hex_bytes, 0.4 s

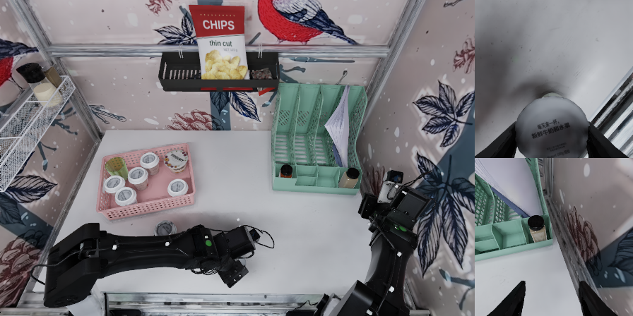R 416 691 408, 25 59 77, 95 0 -31, 54. L -12 808 258, 25 95 19, 58 1 -82, 67. Camera 877, 0 77 64, 100 0 0

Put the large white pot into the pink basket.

8008008008008008005D290962A4048FC817540430
